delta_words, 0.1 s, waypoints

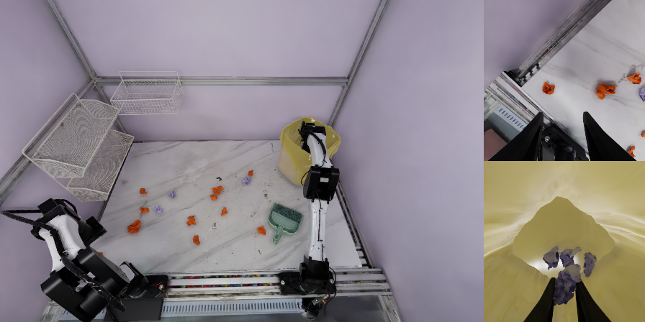R 312 832 641, 2 100 3, 99 -1 -14, 25. L -525 777 258, -15 98 13, 65 0 76, 52. Camera 897, 1 78 63, 100 -2 0

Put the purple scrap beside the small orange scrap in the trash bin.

R down 1 tipaway 0 open 16 L away 1 tipaway 0 open 1
